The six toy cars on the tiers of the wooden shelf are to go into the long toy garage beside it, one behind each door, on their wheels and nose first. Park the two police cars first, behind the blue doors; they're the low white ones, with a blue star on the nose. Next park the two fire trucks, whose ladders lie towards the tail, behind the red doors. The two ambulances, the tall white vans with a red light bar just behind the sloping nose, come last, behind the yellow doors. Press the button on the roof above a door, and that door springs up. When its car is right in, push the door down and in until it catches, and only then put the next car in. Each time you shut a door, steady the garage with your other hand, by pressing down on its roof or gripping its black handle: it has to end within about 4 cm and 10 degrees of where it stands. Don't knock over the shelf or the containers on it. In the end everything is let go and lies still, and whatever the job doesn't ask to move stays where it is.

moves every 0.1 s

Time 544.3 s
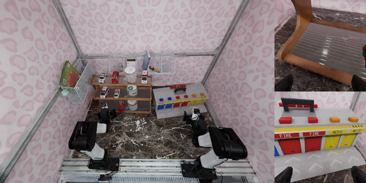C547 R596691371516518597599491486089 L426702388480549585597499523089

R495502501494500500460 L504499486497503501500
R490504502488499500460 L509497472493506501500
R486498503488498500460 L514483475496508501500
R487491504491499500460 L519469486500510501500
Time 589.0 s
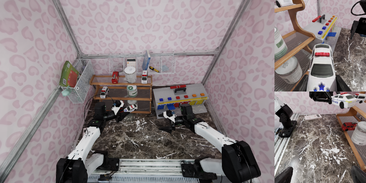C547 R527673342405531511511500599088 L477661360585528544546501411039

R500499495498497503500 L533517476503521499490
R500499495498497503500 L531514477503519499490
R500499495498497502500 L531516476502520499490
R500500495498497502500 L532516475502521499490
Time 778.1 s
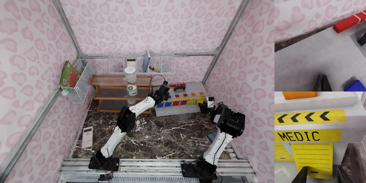C547 R633708401484534593599509514043 L549681414535557574590501456000

R497539493492515503500 L489545494491501510500
R498540490491517503500 L489546494491501511500
R501534492492519503500 L488546493490501511500
R500535490490520504500 L488547493490501511500
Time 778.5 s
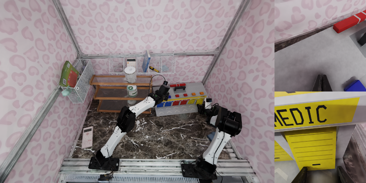C547 R632712401495536593600507503043 L549681414535557574590501456000

R499539488489522506500 L488548493490501511500
R499543485487523507500 L488549493490501511500
R497543484486524508500 L487550492490501512500
R496542483486524508500 L487550492489501512500
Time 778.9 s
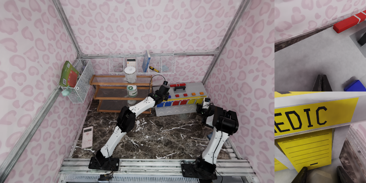C547 R633712402515535592598504482043 L549681414535556575590502456000

R496544481486525508500 L487551492489501512500
R497546480486526507500 L487552491489501512500
R490537490490522506500 L488550492489501512500
R484528500493517505500 L488549493490501511500
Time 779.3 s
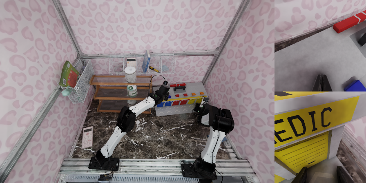C547 R632712403535535587592504461043 L549681414535556575590502456000

R485528499493511505500 L488549493490501511500
R491510503499501502500 L493526496494500506500
R495491507504492500500 L498502499499500502500
R494494501502487501500 L498488495
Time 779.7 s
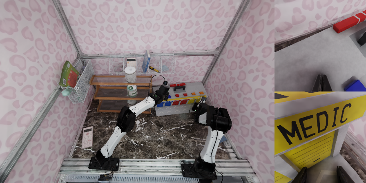C547 R630712404538536585591503458043 L549681415535556575590502457000

R492496494500483502500 L498475492499500502500
R491498489498483502500 L499464489500499501500
R492493486498482502500 L502461491501499499500
R493488487499480501500 L503465492
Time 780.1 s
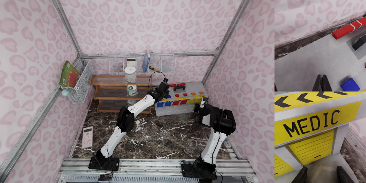C547 R630710401525537589596505471043 L548672414535556575590501457000

R495488486499479501500 L503475493501500499500
R495489485498478501500 L502489493
R494484484497479500500 L500503493
R493479486497480499500 L501500494
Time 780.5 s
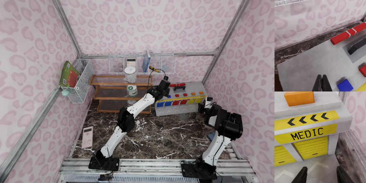C547 R632704397510538592599505487043 L549669414535555575590501457000

R492477490498483499500 L501498494
R494478493499487498500 L502497495
R496483495499490499500 L502496495
R498487494499492499500 L502495495
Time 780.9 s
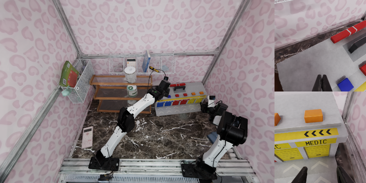C547 R632697395501538592600503497043 L549669414535556575590501457000

R501487495500494499500 L502495496
R501487496501495499500 L500494498
R501487498501496499500 L499495499
R500489499502496499500 L498494500
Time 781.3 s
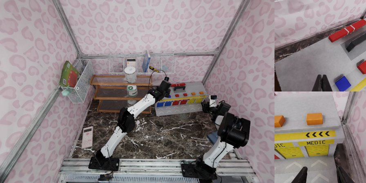C547 R632694393498539592600502501043 L549669413535557575590502457000

R500494500501498500500 L498494501
R499499500 L499494500
R498501500500499501500 L499495500
L499495501
L499495500
L499495500
L499495500
L499495500
L500495500
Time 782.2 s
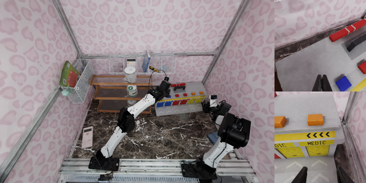C547 R632694393498539592600502502043 L549669412535557575590502457000

L500495501
L500497501
L500498501
L500498501
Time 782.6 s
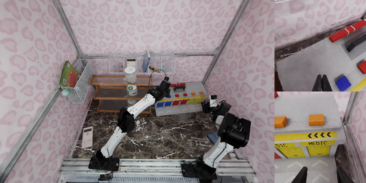C547 R632694393497539592600502503043 L549669412535556575590502457000

L500498501
L500498501
L500498501
L500498501
L501498500
L501498500
L501498500
L500498501
L500498501
L501498500
L501498500
L501498500
L500498501
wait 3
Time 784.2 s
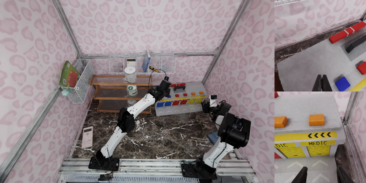C547 R632694393497539592600502503043 L549668413535556575590502457000

hold
hold
R493502487499500501540 L499502494501500499540
R486503474497499502540 L497502488501500499540
R482503467496498503527 L495502486501499499540
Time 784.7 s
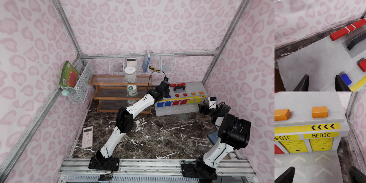C547 R629696389496541591600504503084 L548669411535556575590502457042

R481491465499498501506 L495497481502500498540
R481484464 L495498476503500498540
R480486464 L493502473501500499524
R482486467500499499500 L491501469502500499508
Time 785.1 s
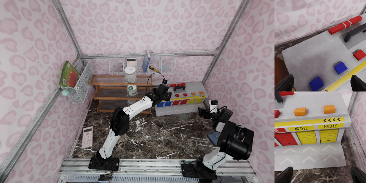C547 R624691378496540592600504503088 L545668404536555575590501456087

R484486470500499499500 L488501465
R486490474500499499500 L487504466
R491495484 L487502465501500499500
R496499494499500500500 L486502464501501499500
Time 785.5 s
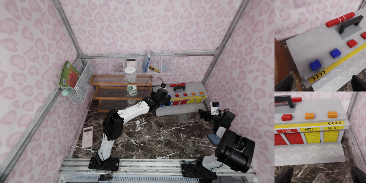C547 R621686372497537593600502503088 L540666392538553576589500455088

R498503499 L482506460
R499503499 L488506472
R499503499 L489505471501500501500
R499503499 L488508471
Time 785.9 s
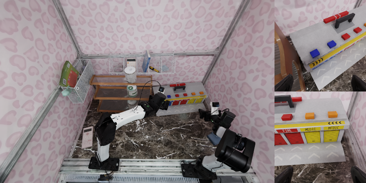C547 R621686372497537593600502503088 L536663383540552576589499454088

R499503499 L485513466500500503500
R499503499 L487510469
R500502499 L490507475500500501500
L491508480500500501500
